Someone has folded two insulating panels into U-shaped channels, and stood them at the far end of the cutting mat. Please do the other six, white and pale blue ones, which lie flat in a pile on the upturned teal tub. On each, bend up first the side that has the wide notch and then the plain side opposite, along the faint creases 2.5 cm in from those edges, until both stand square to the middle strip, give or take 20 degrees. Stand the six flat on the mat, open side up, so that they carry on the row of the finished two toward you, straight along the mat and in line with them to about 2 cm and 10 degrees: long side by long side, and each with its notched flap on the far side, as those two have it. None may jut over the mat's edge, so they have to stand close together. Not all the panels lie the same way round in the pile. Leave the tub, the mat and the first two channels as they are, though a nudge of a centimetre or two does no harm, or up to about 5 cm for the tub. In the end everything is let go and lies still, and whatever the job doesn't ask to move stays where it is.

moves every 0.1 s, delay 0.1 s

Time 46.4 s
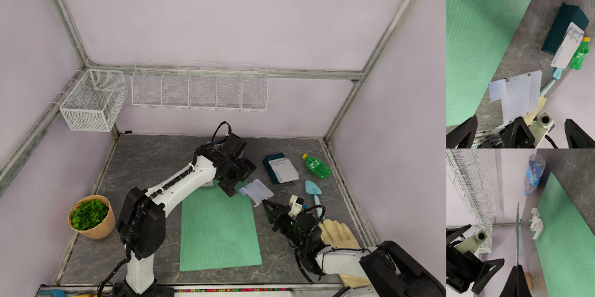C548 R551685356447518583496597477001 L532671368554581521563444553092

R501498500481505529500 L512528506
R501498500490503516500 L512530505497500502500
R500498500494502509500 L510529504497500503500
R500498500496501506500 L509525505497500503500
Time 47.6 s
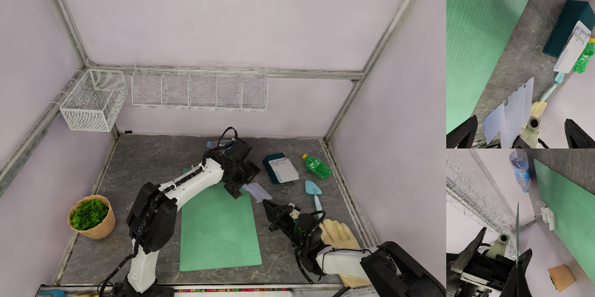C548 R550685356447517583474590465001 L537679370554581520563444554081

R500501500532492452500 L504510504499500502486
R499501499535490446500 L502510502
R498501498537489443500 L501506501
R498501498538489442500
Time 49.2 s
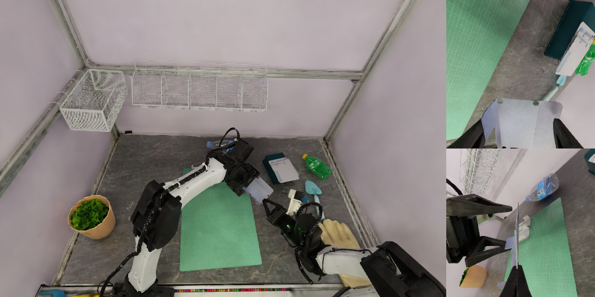C548 R552684357448516584554582518001 L538681371553582520564446554068

hold
hold
hold
hold
R500501500500500499500 L500501499500500500525
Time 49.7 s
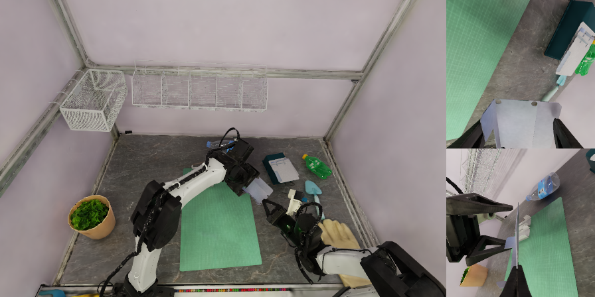C548 R552684357448516584554582518001 L538681371553582520564446554068

L500500500500500500525
R500501500506499490500 L500501499500500500514
R501501500513497481500 L500500499
R501501500524494463500
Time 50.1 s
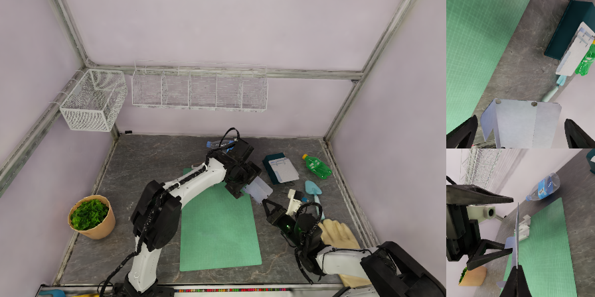C548 R552684357448515584558578522001 L538681371553582520564446554092

R501501500534492449500
R500501500540490439500
R500501500543489435500
R501501500534492448500
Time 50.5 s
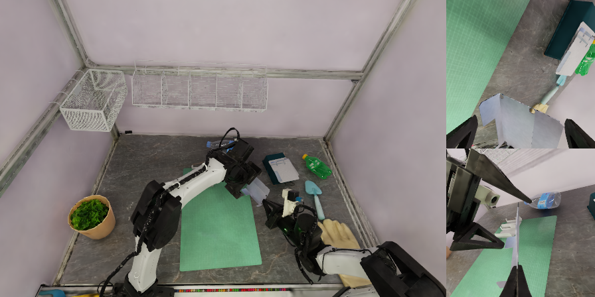C548 R552683358447515584583529547001 L538681371553582520564446554092

R500500500525494463500
R500500500516497477500
R501500501510498485500
R501500501506499491500 L504498496500500500460
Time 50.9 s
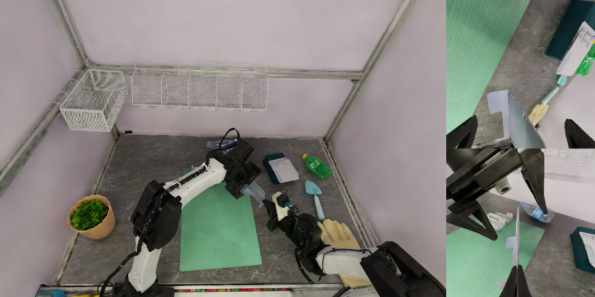C548 R552682358447514584584493554001 L538681371553583520564446554092

R501500501503500495500 L508497492500500500460
L510496489500500500477
L507495493
L505495495
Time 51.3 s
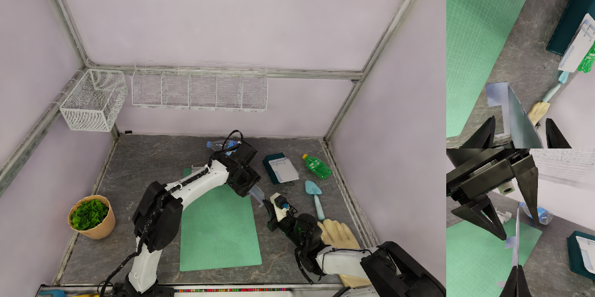C548 R552682358447514584583489555001 L542681368553583518565446554051

L503494497
L505493495
L506492494
L506492494
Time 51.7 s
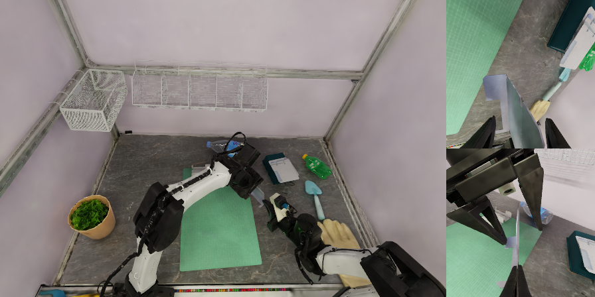C548 R552682358447515583583488555001 L543682366553583518565447554051

L504491496
L502491499
L500491501
L499491501
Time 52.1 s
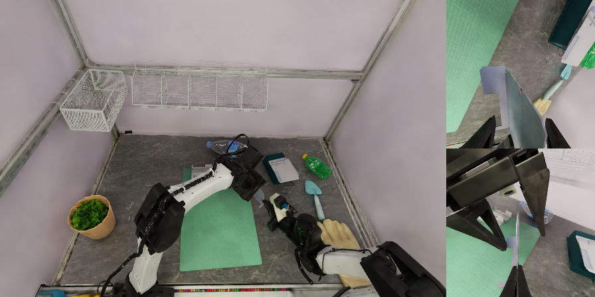C548 R552683358447515583583488555001 L544682365552583518565447555051

L499491501
L500491501
L500491501
L500491501
L500491501
L500492501
L500494500
L500497500
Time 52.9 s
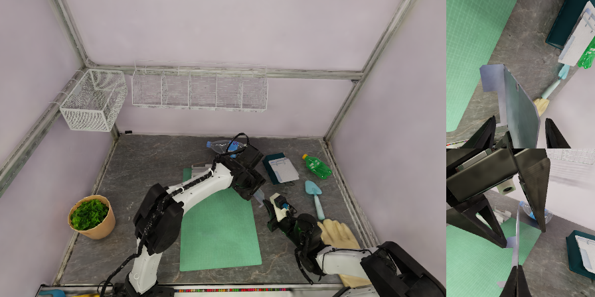C548 R553682358447515584583488554001 L544679365553582519564446554051

hold
hold
hold
hold
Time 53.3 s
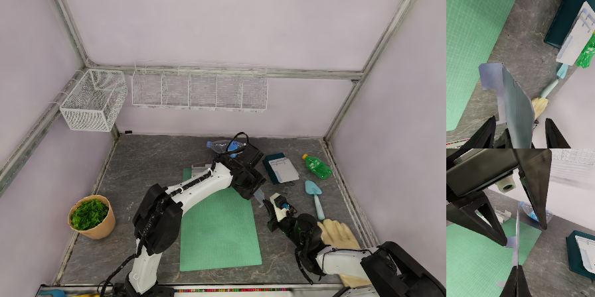C548 R553682358447515584583488554001 L544679365553582519564446554051

hold
L500501500500500500472
R499500500501499499500 L500501500500500500472
R500500500498500504500 L500501500500500500485
R499500499494501510500
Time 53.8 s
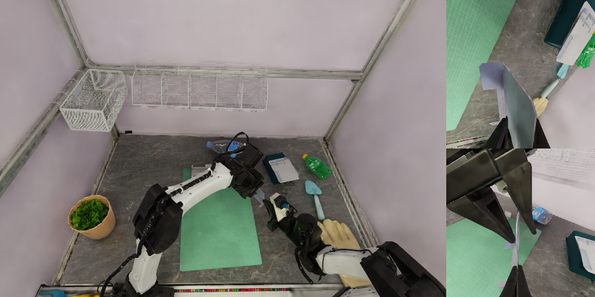C548 R553682358447514584583488554001 L544679365553582519564446554024

R499500499483504526500
R499500499473506541500
R500500500466509552500
R500500500462509558500
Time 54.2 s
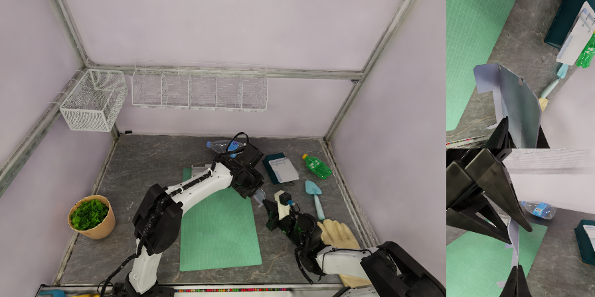C548 R553683358448515584584523548001 L544679365553582519564446554024

R499500499460510560500
R500500500459510561500
R499500499470508546500
R500500500480505530500
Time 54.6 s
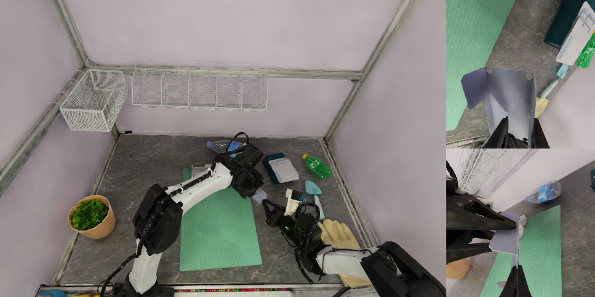C548 R552684357448516584559578522001 L544679365553582519564446554024

R500500500489503517500
R501500500494502509500
R500500500497501505500
R500500500498501503500
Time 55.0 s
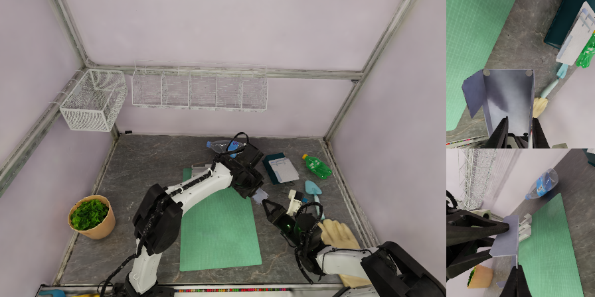C548 R552685357448516584548587513001 L544679365553582519564446554024

R500500500500500500500 L502500502
R500500500502500497500 L504499503
R500500500504499494500 L506497505
R500500500505499493500 L508496507
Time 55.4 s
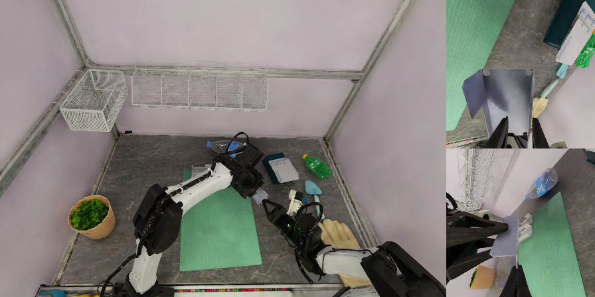C548 R552685357448516584548587513001 L545678366554582520564445554024

R500500500506498492500 L508500506
R500500500505499494500 L505508503498500502500
R500500500504499495500 L502515500496500503500
R499500499503499496500 L502514500497500503500
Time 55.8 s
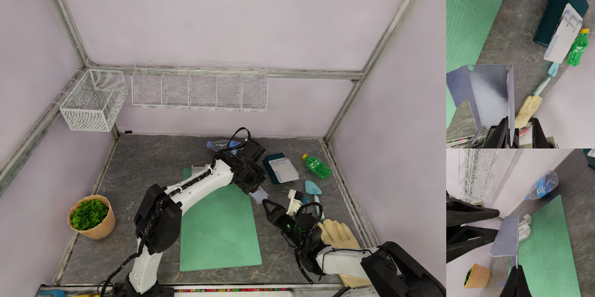C548 R552684357448516584552584516001 L546674367555580522562443553024

R500500499502499497500 L502514500497500503500
R500500500502499498500 L502513500497500503500
R500500500 L502511500498500502500
L501505500
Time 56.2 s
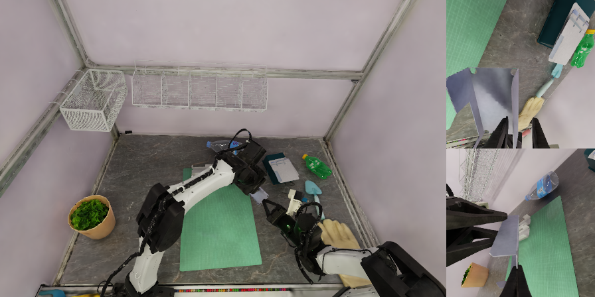C548 R552684357448516584554583517001 L546678367553582520564446555024

R498500499
hold
hold
R500502499
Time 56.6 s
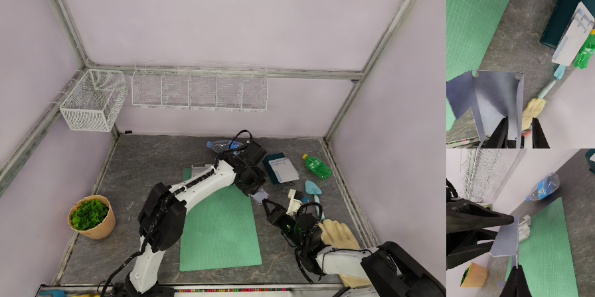C548 R552684357448515584554582518001 L547678367553582520564446555024

R500503499
R500503499
R500503499
R500503499
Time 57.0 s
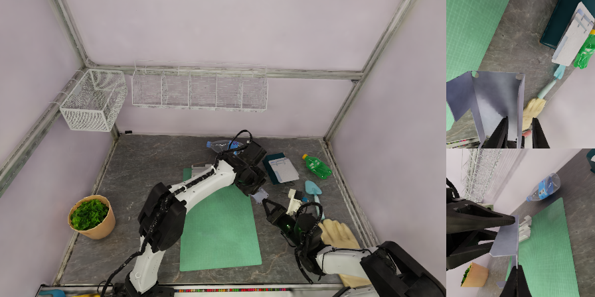C548 R552684357448515584554582518001 L547678367553582520564446555024

R500503499
R500503499
R500502499
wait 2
L501499501500500500477
L501499501500500500477
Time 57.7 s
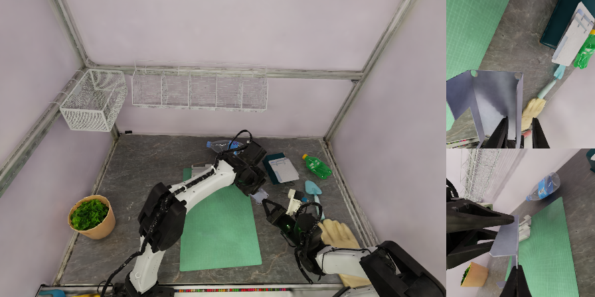C548 R552684357448515584554582518001 L547678367553582520564446555008

L501499501500500500493
L501500501
hold
hold
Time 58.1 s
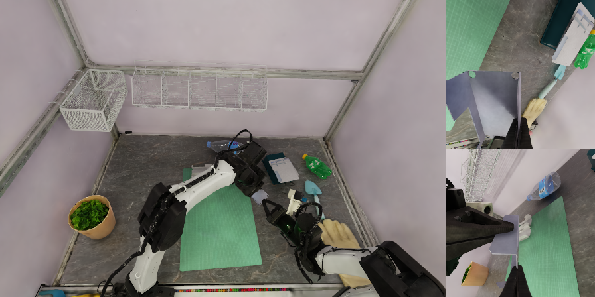C548 R552684357448515584553583518001 L546678367552583520564446555001

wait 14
R501501500500500499540
R501501499500500499540
R509498487500500500525
R517495475 L496505496499502502500
R517492475 L495506495499503503500
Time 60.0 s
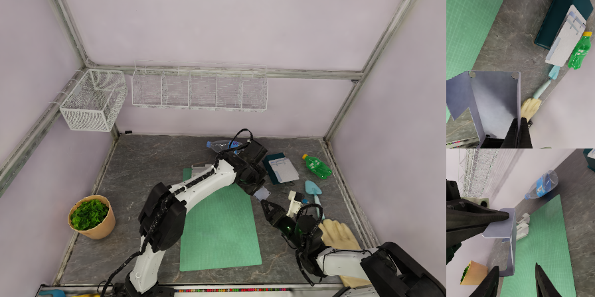C548 R554686353448517584554582517039 L548676368555581522561444555001

R524494489499503504540 L496506495499502503500
R532503502494506507540 L496506495499503503500
R541511505490507509534 L496506495499502503500
R525506502493503508514 L496505496499502502500
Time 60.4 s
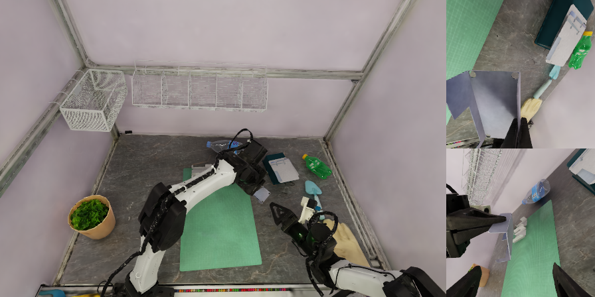C548 R566685352455517588551585510085 L548677368554581521562444555001

R519504507494502510508 L497505496507514505500
R518507514494502511500 L497504497515525508500
R526510522493505513500 L499502498522535510500
R518501518497503511500 L500500499518529508500
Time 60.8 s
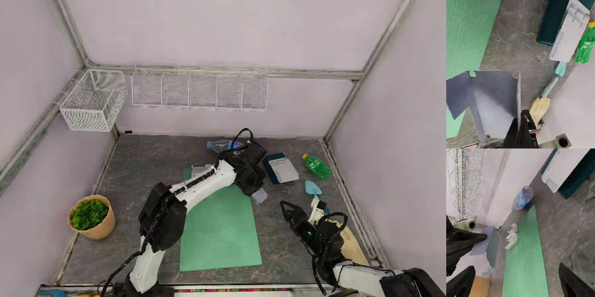C548 R576692354461524589544590495092 L547678367553582520574444536001

R513492523501502512500 L500500499520532509500
R513486531503503513500 L500500499522535509500
R520491539501505514500 L500499500525540510500
R513489530502503511500 L501499500520531508500
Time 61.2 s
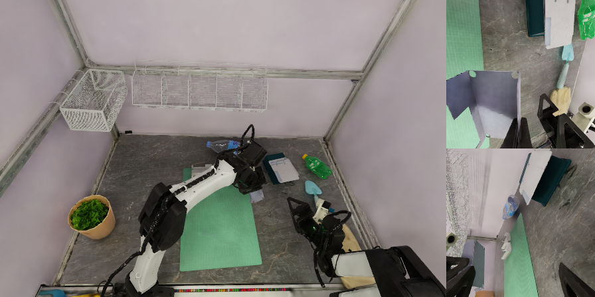C548 R582696361465527590534593485092 L546678368552583519585447499001

R511489531502503511500 L501499500521533508500
R511492534501504511500 L501499500523536509500
R517497542499506512500 L501499500526541510500
R512496532500505510500 L502499500520532508500
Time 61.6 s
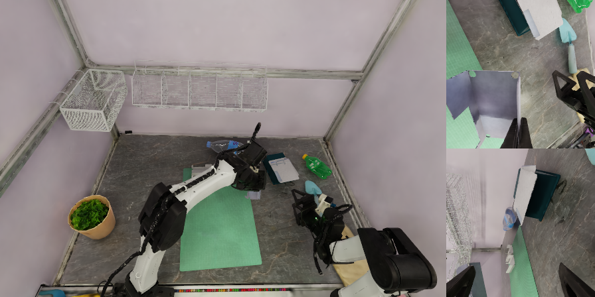C548 R587698370469527591523595480092 L546678368551584519582459460001

R508494534499505510500 L502499500521533508500
R504495538498506511500 L502498500523536509500
R506497547496508513500 L502498501527541510500
R505502534495507510500 L502498501521532507500
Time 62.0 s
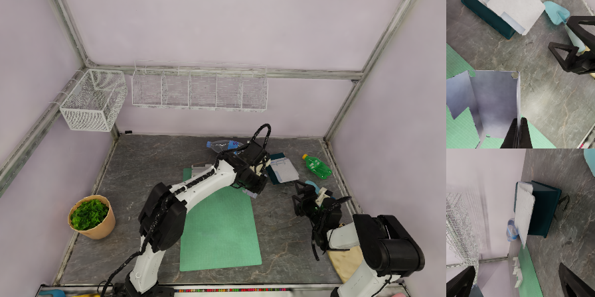C548 R589697382472525593512597478092 L546678368550584518565477428001

R502504524496504506500 L486498501513523508500
R499503518497502503500 L471499501507516510500
R498501517 L469498500503511510500
R498499513 L461496500502509511500
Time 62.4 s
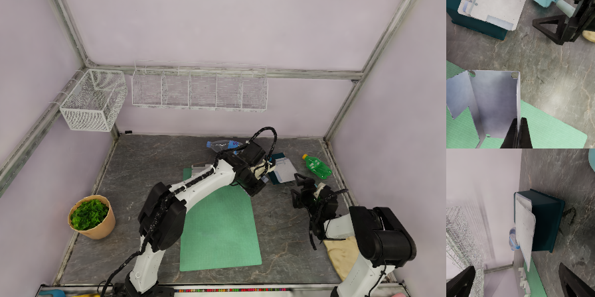C548 R590698387475527593506596474092 L542680368545588516550490414001

R497499508 L457493497501509511500
R497500506 L463489497502508509500
R497499506 L459487497502508510500
R497498506 L457488497502509511500
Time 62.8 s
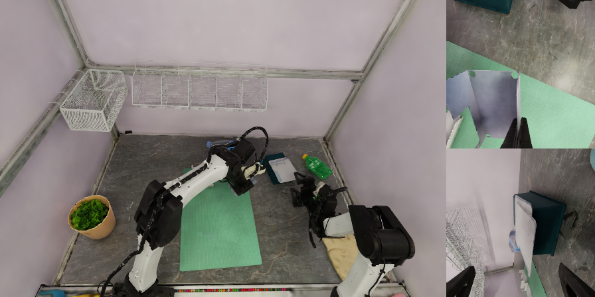C548 R591699388475528593506596473092 L531682368536593511544493410001

R497497506 L462489497502508509500
R497498505 L458491497501508510500
R498499502 L456492496501509511500
L461493495500507510500
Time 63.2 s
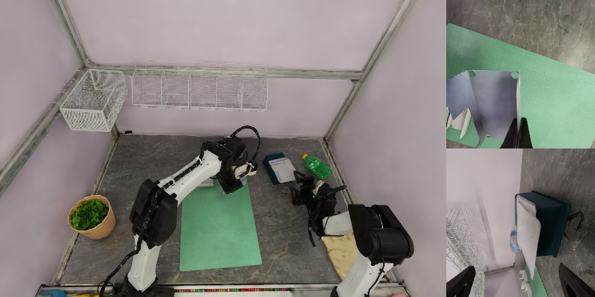C548 R590698389474527593506596474092 L520682369527596507537497407001

L458497495500508511500
L456500494499509512500
L460500494499508510500
L460503495499509511500
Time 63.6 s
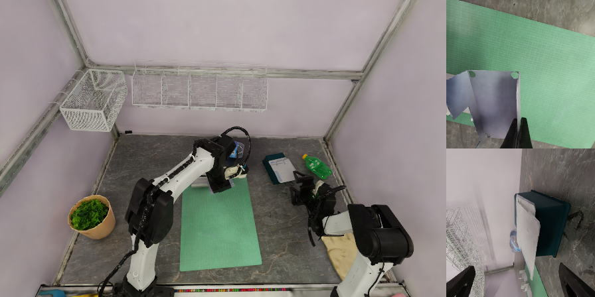C548 R590698389475527593506596473092 L508685369516599503530498405001

L459508494499511511500
L465507494499510510500
L470514495498513511500
L476519497499515511500
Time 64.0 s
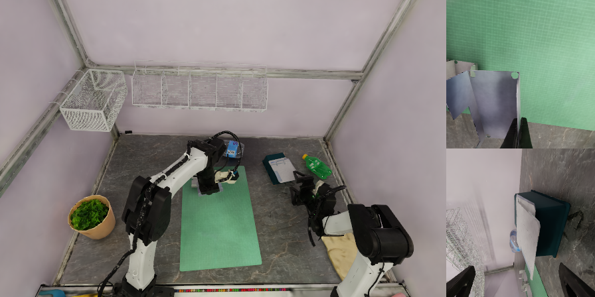C548 R590698389475527593506596473092 L499689368506600500520498402001

L481521496498514510500
L485526500498509508500
L490526506499504505500
L493526508
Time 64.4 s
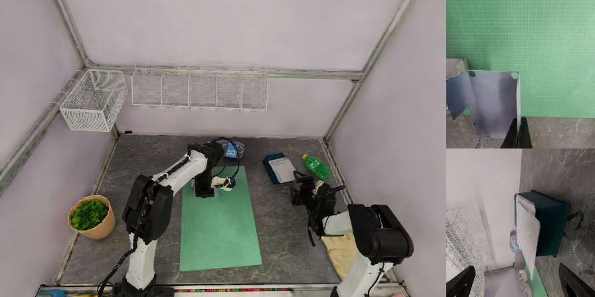C548 R590698389475527593506596473092 L495696367499600498508498400001

L494519506
L495515507
L495511508
L495511509
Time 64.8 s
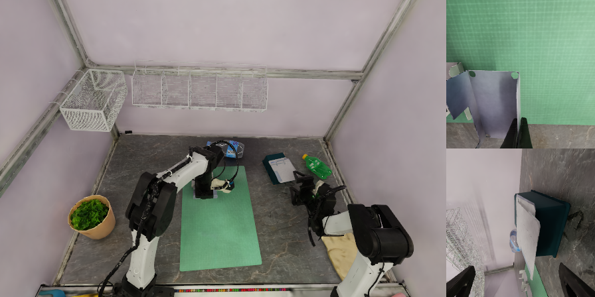C548 R590698389475527593506596473092 L495700370498600498507498400001

L495511508
L496508509
L497505510
L497504511
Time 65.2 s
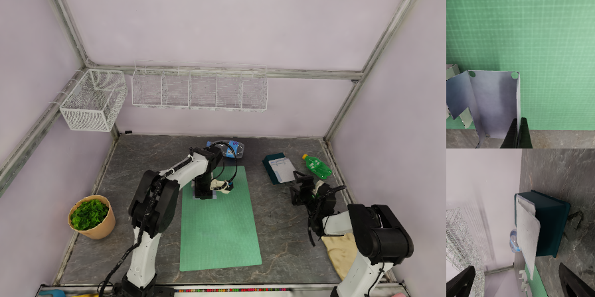C548 R590698389475527593506596473092 L494704371498600497507497400001

L497503510
L497501507
L498500505
L498499504
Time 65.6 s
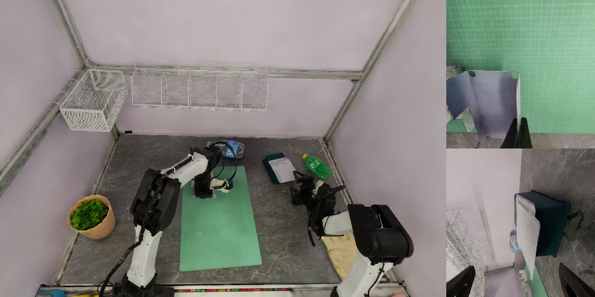C548 R590698389475527593506596473092 L494705372498600497507497400001

L498499504
L498499504
L497499503
L497500501
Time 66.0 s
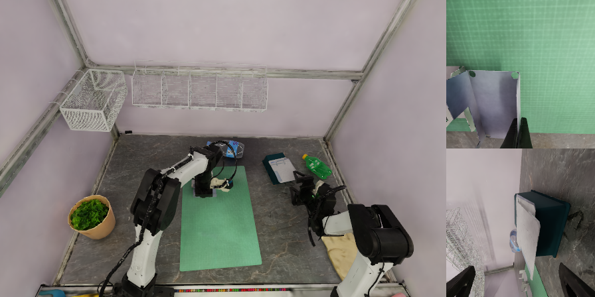C548 R590698389475527593506596473092 L494705374498600498507498400001

L498500499
hold
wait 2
R497501505500501500500 L499505502
R495503510 L497509505
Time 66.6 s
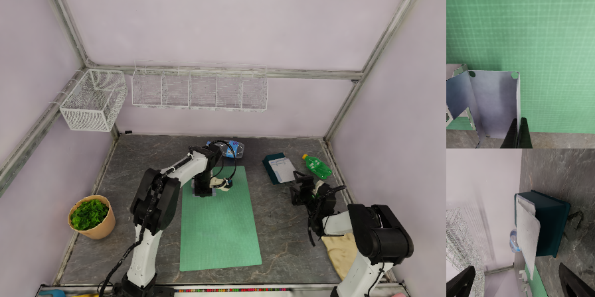C548 R590698389475527593506596473092 L493705374497600498508498400001

R495503510 L497508505
R495507509499502500500 L497509506
R496509508 L498507507
R496509509 L499507507
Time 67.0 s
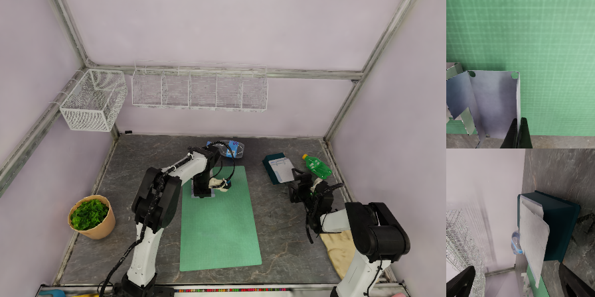C548 R588698393476526593506597474092 L492708375497600496509497400001

R497507507 L499506506
R499504503 L499506506
R499501501 L499506506
R499499500 L499508506
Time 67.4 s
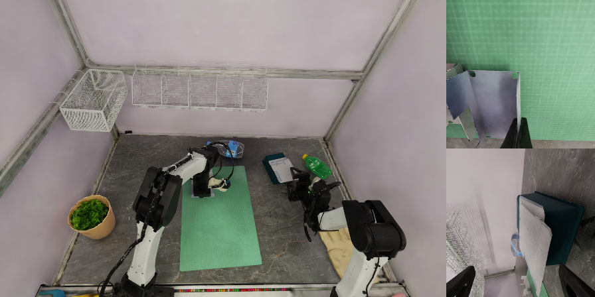C548 R588699394477526594506596474092 L492710376497600497509497400001

R499497501 L499508506
R499496501 L499505504
R499494501 L500503503
R499493501 L500501502
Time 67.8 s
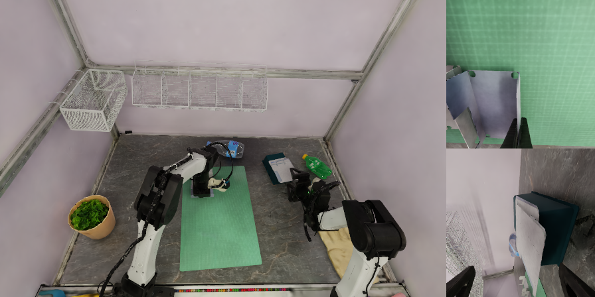C548 R588700394477528593506596472092 L491711377497600497509497400001

R499493501
R499493501
R499492501
R499493501
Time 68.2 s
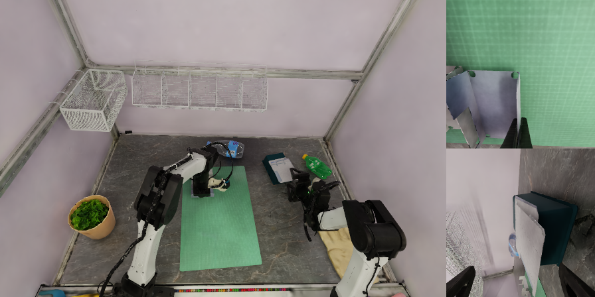C548 R588699394477528593505596472092 L491711377497600497509498400001

R499496501
hold
hold
hold
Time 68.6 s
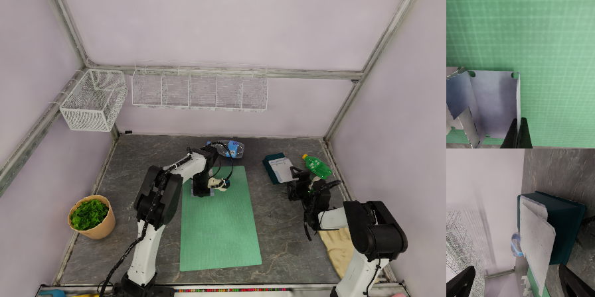C548 R587698394477527593505596473092 L491712377497600498508498400001

hold
L500501498
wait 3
R500501500500501500460 L500503499
R500501500500501500460 L500506500
R500501500500500500460 L500506500
R500501499500500501460 L501504501501500499530
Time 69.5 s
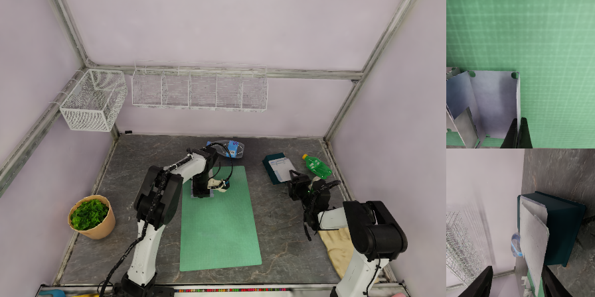C548 R587698394477527593505596473044 L491712377497600497508498400001

R501501499500500501460 L501504501500500499530
R501501498500500501476 L501503501500500500520
R501501496500500500494
R502501495
